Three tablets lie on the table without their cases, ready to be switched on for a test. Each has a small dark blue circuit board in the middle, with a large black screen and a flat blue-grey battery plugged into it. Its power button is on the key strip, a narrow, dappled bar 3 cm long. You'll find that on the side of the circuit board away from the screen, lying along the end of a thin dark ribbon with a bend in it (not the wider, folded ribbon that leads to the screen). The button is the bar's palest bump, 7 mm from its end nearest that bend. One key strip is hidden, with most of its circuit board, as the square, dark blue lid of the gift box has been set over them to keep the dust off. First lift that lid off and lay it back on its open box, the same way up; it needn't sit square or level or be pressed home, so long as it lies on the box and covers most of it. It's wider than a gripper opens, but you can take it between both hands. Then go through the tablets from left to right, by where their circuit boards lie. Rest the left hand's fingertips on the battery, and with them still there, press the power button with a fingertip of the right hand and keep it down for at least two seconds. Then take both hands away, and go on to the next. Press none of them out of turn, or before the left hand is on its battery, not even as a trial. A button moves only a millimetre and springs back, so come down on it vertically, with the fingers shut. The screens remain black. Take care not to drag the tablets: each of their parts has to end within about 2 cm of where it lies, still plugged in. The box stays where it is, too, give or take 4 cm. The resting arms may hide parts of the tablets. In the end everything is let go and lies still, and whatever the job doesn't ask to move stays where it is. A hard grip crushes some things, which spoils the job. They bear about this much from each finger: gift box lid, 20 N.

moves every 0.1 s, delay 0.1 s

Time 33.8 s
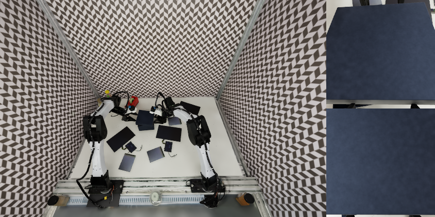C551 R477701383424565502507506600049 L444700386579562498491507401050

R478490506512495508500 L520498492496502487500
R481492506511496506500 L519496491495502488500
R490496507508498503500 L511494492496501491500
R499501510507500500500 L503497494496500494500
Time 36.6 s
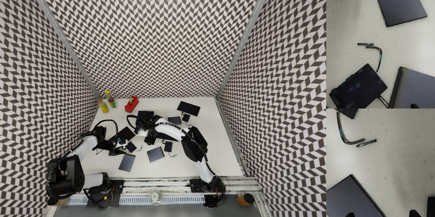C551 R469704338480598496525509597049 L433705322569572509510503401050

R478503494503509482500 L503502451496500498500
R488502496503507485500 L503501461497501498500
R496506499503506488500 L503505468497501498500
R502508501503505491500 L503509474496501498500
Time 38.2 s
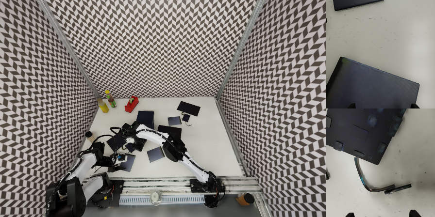C551 R457714332499600494534506594049 L434714304569572508510501401050

R500496509506500499500 L502498493
R499496508505500499500 L502498493498501498500
R499496506503500500500 L502498493498501498500
R499498503 L502498495
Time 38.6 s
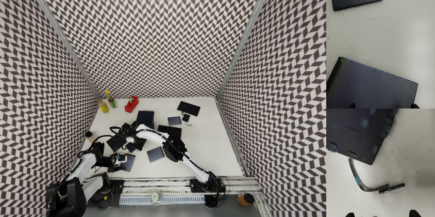C551 R457712334499600498534502594049 L434714303569572508510501400050

R501501500 L502499497
R501502499 L502499499
R501502499
hold
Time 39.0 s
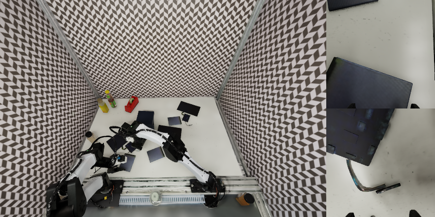C551 R457712334500600499534501594049 L434714302570571506509500400049

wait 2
R500503500500500500460 L501503501500499499460
R499505500500500500460 L500507501500499500460
R499507500500500499470 L500509501500499500470
R498509500500500500491 L499509503501500500491
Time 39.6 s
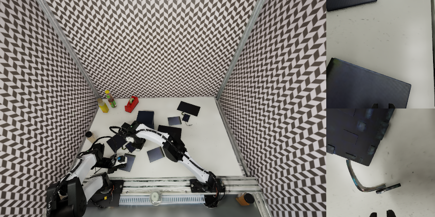C551 R457713334500600499534501594001 L434715302570571506509500400001

R497509501 L499508504
R496507501 L499507505
R497507501 L499506505
R498508500 L499506505
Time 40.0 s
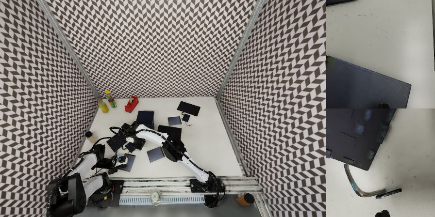C551 R456714334500600499534501594000 L435717301571571505509498400000

R499508499 L499506504
R499508500 L499506504
R498507500 L499505504
R498506500 L499505504
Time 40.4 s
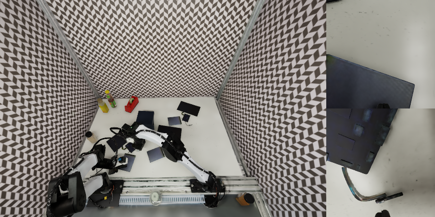C551 R456716334500600499534501594000 L435719302571571506509499400000

R498505500 L498506503501500502500
R499505499 L498506501
R499504499 L497507499500500503500
R499504499 L496509498500500504500
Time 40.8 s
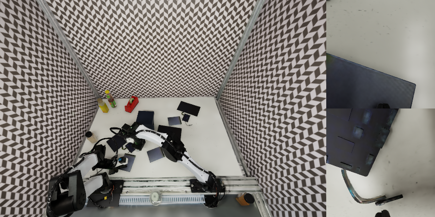C551 R456717334500600499534501594000 L435719302571571506509499400000

R499502500 L496509498499500504500
L496509498499500504500
L496509498499500504500
L496509498500500504500
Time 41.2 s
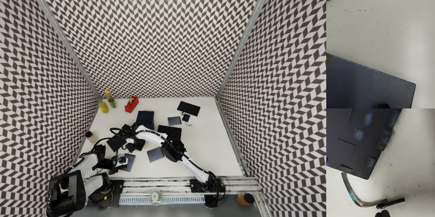C551 R456717334500600499534501594000 L435719302571571506509499400000

L496509498500500504500
L496509498500500504500
L496509498499500504500
L496509497499500504500
R501501500 L496509498499500504500
R501503499 L496509498499500504500
R501504499 L496509498499500504500
R499502500 L496509498500500504500
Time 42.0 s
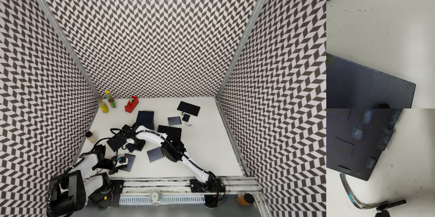C551 R457719334501600498534501594000 L435719302571571506509499400000

R498501501 L496509498500500504500
R498501501 L496509498499500504500
R498502501 L496509498499500504500
R499501500 L496509498499500504500
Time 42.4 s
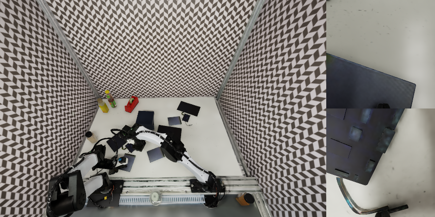C551 R457720334501600498534501594000 L435719302571571506509499400000

R499504500 L496509498500500504500
R499506500 L496509498500500504500
R499507500 L496509498500500504500
R499507500 L496509498499500504500
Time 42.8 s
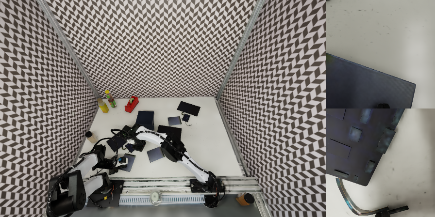C551 R457720334500600499534501594000 L435719302571571506509499400000

R499507500 L496509498499500504500
R499507500 L496509498499500504500
R499507500 L496509498499500504500
R499507500 L496509498500500504500
R499507500 L496509498500500504500
R499507500 L496509498500500504500
R499507500 L496509498499500504500
R499507500 L496509498499500504500
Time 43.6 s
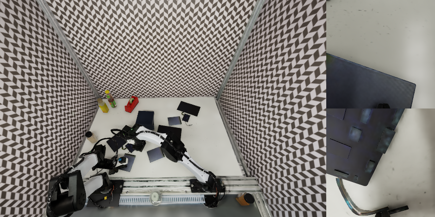C551 R457720334500600499534501594000 L435719302571571506509499400000

R499507500 L496509498499500504500
R499507500 L496509498499500504500
R499507500 L496509498499500504500
R499507500 L496509498500500504500
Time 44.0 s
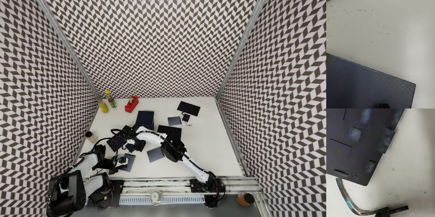C551 R457720334500600499534501594000 L435719302571571506509499400000

R499507500 L495509499500500504500
R499507500 L496509498500500504500
R499507500 L496509498499500504500
R499507500 L496509498500501504500
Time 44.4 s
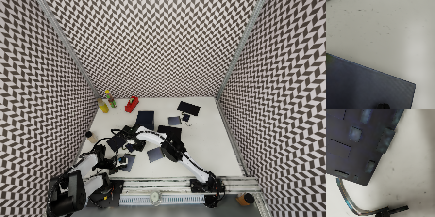C551 R457720334500600499534501594000 L435719302571571506509499400000

R499507500 L496509498499500504500
R499507500 L496509498500500504500
R499507500 L496509498500500504500
R499507500 L496509498500500504500
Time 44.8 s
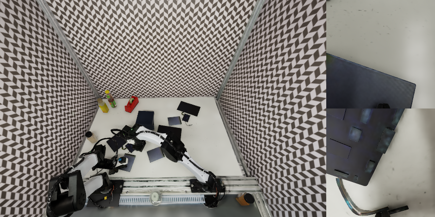C551 R457720334500600499534501594000 L435719302571571506509499400000

R499507500 L496509498499500504500
R499507500 L496509498499500504500
R499507500 L496509498499500504500
R499507500 L496509498500500504500
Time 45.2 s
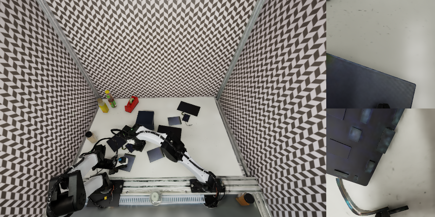C551 R457720334500600499534501594000 L435719302571571506509499400000

R499507500 L496509498500500504500
R499507500 L496509498499500504500
R499507500 L496509498499500504500
R499507500 L496509498499500504500
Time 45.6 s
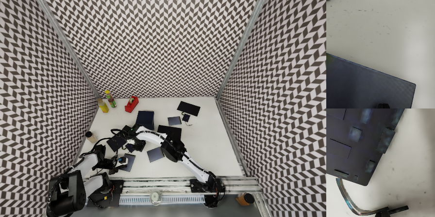C551 R457720334500600499534501594000 L435719302571571506509499400000

R499492500 L497506501501500503500
R499477500 L498504503501500501500
R499472500 L498503504502499501500
R500465500500501500500 L499490504502497500500
R504466498499502499500 L499477504502495500500
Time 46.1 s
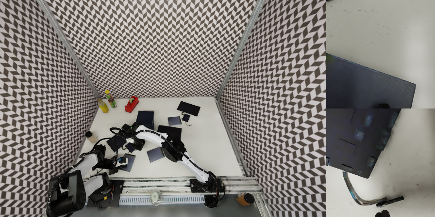C551 R455714334498600500534501594000 L435719302571571506510499400000

R506477497499502498500 L500478503501495500500
R506488497499501497500 L499483504500496499500
R506496497499501497500 L500491502497497499500
R503497498 L499495502497498499500
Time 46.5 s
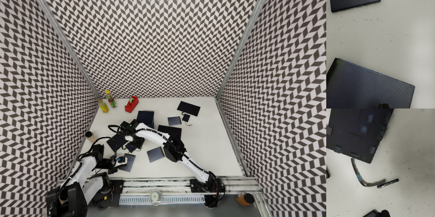C551 R456709334500600499535501594000 L435715302570570510512502401000

R501496499 L498495505
R501496499 L498495506
R500496500 L498496506
R499496500 L499498504
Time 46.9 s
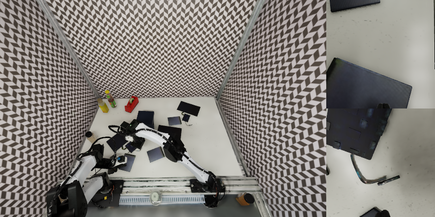C551 R457709334500600498536501593000 L435714302571570510513501401000

R499496500
hold
hold
hold
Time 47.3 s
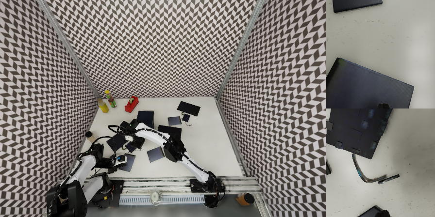C551 R456708334500600499536501593000 L434714303571570510513501401000

hold
R515496499499503500500 L506496505
R529492497499506500500 L512492508
R529489498500506501500 L512492509
R527479501503509505500 L513491512
R526477503505512508500 L516491514
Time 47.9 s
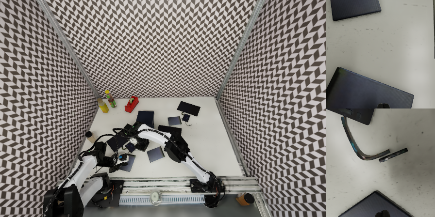C551 R466709330506600496540502592000 L438712304571570509513500401000

R536482499503515506500 L520490516
R524486502503512506500 L513492515502497501500
R523489502503512506500 L514493518503491500500
R526493499503513506500 L517494520504487500500
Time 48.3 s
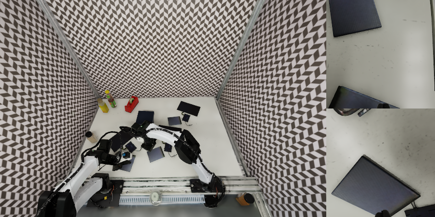C551 R476706328504600496549501587000 L443709305572569506511497401000

R535495493502514504500 L522494520504485500500
R537492494503516505500 L524498521503481499500
R535491495504516506500 L525501524502477499500
R530494496503514505500 L522500526503477499500
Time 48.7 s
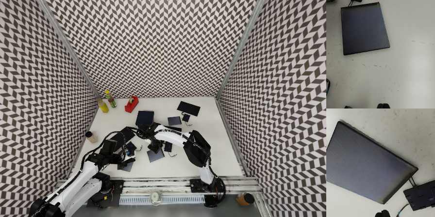C551 R490706324504600497561500579000 L452707307572568514520498402000

R531496496503514504500 L525498530505474498500
R533499495502515504500 L528496534508472496500
R528499496502512504500 L523496531508476496500
R528501496502513504500 L526494534509473495500
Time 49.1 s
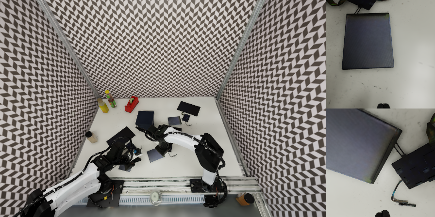C551 R502706321503600497571500570000 L461709309569569522533497406000

R527504496503513504500 L531491537511470493500
R527509495502511503500 L537492534512471492500
R522509497502509503500 L535490537513470490500
R514507500502507504500 L530485539514471488500
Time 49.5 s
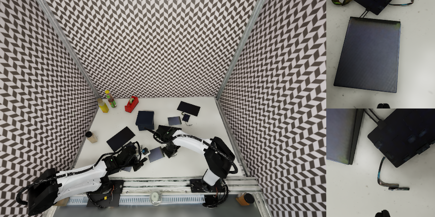C551 R510708319502600497578500563000 L468714311561572532548498412000

R507505502502504504500 L524474536514477487500
R504503502502503503500 L523472532514481486500
R502503502502502503500 L521475528513484487500
R503503502502501503500 L519482523512487489500
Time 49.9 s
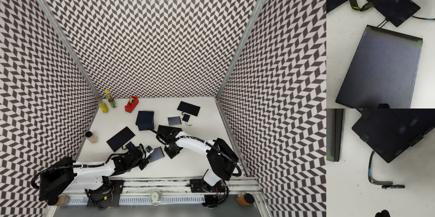C551 R513710318502600498580500560000 L474715316556569546563501422000

R504503501501501503500 L516484520511488490500
R503502502502501503500 L516481520511489489500
R503502502501501503500 L517480519511490490500
R503502501 L516481519510490490500
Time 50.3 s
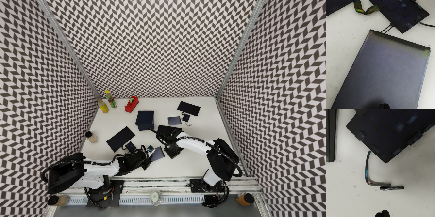C551 R514711318501600498581500559000 L476718318553568550568502426000

R503502501 L516481518510490490500
R502501501 L514481516510491491500
L511480514509493492500
R501499502502500503500 L509478514509494492500
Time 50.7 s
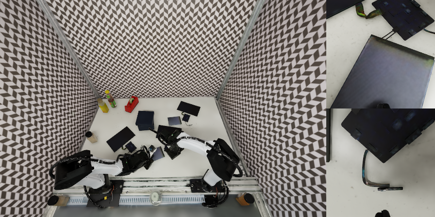C551 R515712318501600498581500559000 L478719319552567553570502429000

R501499502 L508478513509495492500
L507479512509495493500
L507480512508495493500
L506482511507496494500
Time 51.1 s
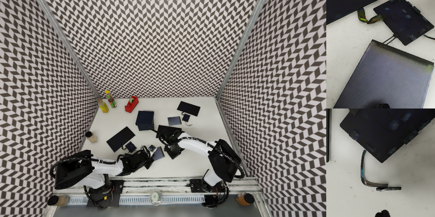C551 R515712318500600499581501558000 L479718320553565555571502430000

L505485509506497494500
L504489506504498496500
L502493503503499498500
L501497500
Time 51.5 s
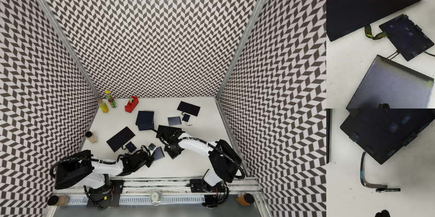C551 R515712319499600500581501559000 L480714323553559561574502433000

hold
hold
hold
hold
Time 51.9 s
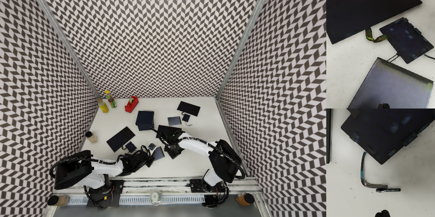C551 R515712319499600500581501559000 L480714323554558561574502433000

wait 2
R500503499 L500504499
R499505499 L500508499
R498507499 L500510499
R497508499 L499513499
R497509499 L497514499
R497509499 L496514498
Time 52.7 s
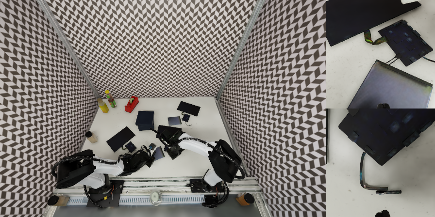C551 R516713318499600500581501559000 L481714323554557562574502433000

R497509500 L495514498
R497509500 L494516497
R497510499 L493517497498500503500
R498510499 L492518496498500503500
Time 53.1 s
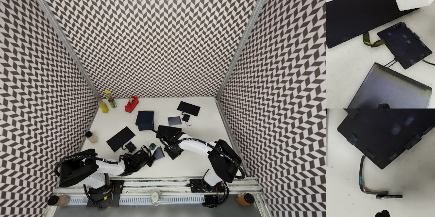C551 R515715319498600501581501559000 L482714323555556562574501433000

R498509499 L492518496498500503500
R498508498 L492518496498500503500
R498507498 L490520495497501505500
R499507498 L488522494496501506500
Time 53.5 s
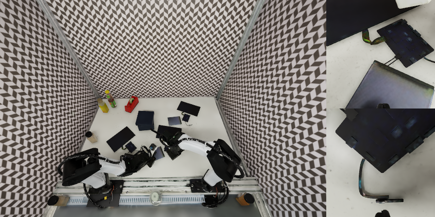C551 R515715319498600501581501559000 L482716323555556562574501433000

R499506498 L486524493496501507500
R499506498 L486524493496501507500
R499505498 L486524492495501508500
R499503498 L486522493495501507500
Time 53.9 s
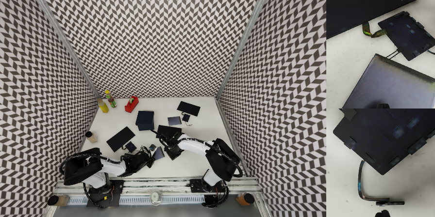C551 R515717319499600500581501559000 L481718323554558561574503433000

L486523492495501508500
L484525491494501509500
L483527490494501510500
L483526491494501509500
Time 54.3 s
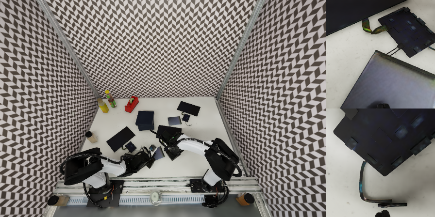C551 R515717318499600500581501558000 L480719322553560560574503433000

L484524491495501508500
L484524492495501509500
L484524491495501509500
L484524491495501508500
L484524491495501508500
L484524492495501508500
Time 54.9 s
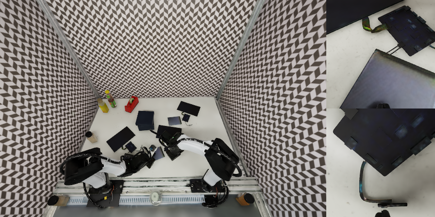C551 R515717318499600500581501558000 L480719322553559561574503433000

L485523491494501509500
L485523491494501510500
L485523492494501510500
L485523492494501510500
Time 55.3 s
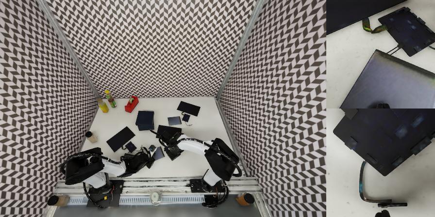C551 R515717318499600500581501558000 L480719322554558561574502433000

R500501501 L485523492494501510500
R500503501 L485523492494501510500
R500504501 L485523492494501510500
R500505501 L485523492494501510500
R500504502 L485523492494501510500
R499504502 L485523492494501510500
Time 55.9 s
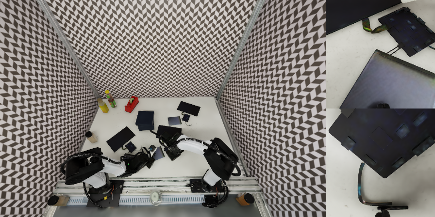C551 R515719318500600499581501558000 L480719322554558561574502433000

R499504502 L485523492494501510500
R499504502 L485523492494501510500
R499505502 L485523492494501510500
R499505502 L485523492494501510500
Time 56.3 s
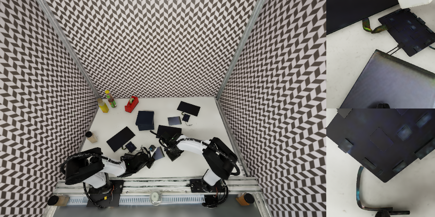C551 R515720318500600499581501558000 L480719322554558561574502433000

R499505502 L485523492494501510500
R499504502 L485523492494501510500
R499504502 L485523492494501510500
R499504502 L485523492494501510500
R499504502 L485523492494501510500
R499504502 L485523492494501510500
R499504502 L485523492494501510500
R499504502 L485523492494501510500
R499504502 L485523492494501510500
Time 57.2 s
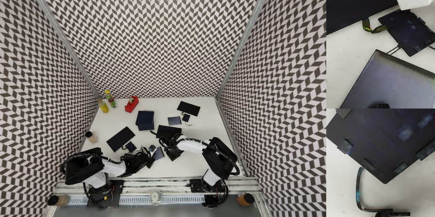C551 R515720318499600499581501558000 L480719322554558561574502433000

R499504502 L485523492494501510500
R499504502 L485523492494501510500
R499504502 L485523492494501510500
R499504502 L485523492494501510500
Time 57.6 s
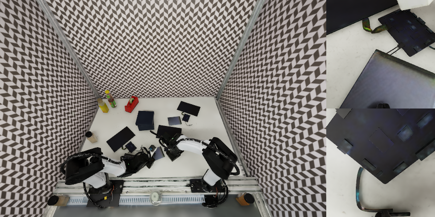C551 R515720318499600499581501558000 L480719322554558561574502433000

R499504502 L485523492494501510500
R499504502 L485523492494501510500
R499504502 L485523492494501510500
R499504502 L485523492494501510500
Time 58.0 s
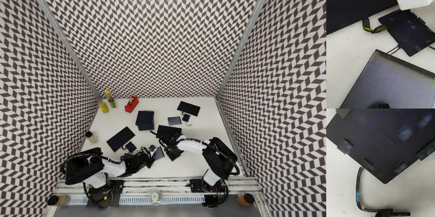C551 R515720318499600499581501558000 L480719322554558561574502433000

R499504502 L485523492494501510500
R499504502 L485523492494501510500
R499504502 L485523492494501510500
R499504502 L485523492494501510500
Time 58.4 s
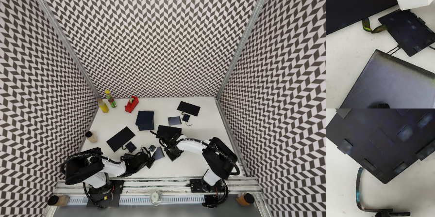C551 R515720318499600499581501558000 L480719322554558561574502433000

R499504502 L485523492494501510500
R499504502 L485523492494501510500
R499504502 L485523492494501510500
R499504502 L485523492494501510500
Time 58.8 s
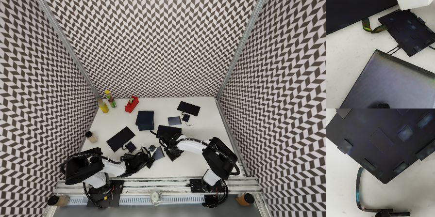C551 R515720318499600499581501558000 L480719322554558561574502433000

R499504502 L485523492494501510500
R499504502 L485523492494501510500
R499504502 L485523492494501510500
R499504502 L484523492494501510500
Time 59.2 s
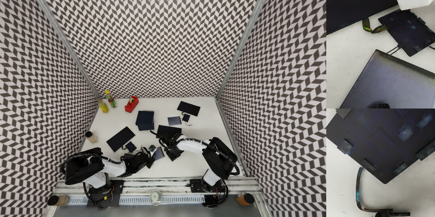C551 R515720318499600499581501558000 L480719322554558561574502433000

R499494502 L492512496497500505500
R499485502 L500500500500500500500
R500474504500501500500 L500490500
R501463506 L501479499
R508457519501506501500 L504461506498498501500
